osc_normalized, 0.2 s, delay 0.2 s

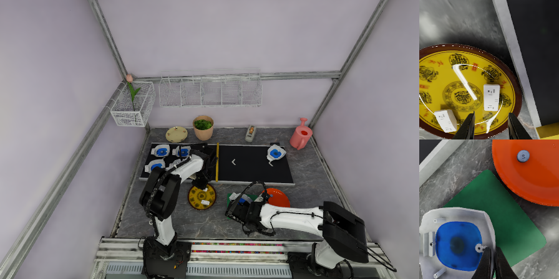R 184 -53 50, 50 -12 -86, -58 -78 -22, 6. L 291 181 56, -2 0 -100, 93 -36 -1, 34. Camera -100 89 894, 64 8 -76, 9 -100 -3

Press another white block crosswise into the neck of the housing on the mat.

[-0.002, 0.003, 0.001, -0.007, 0.001, 0.001, 1.00, 0.000, 0.000, 0.000, 0.000, 0.000, 0.000, 0.24]
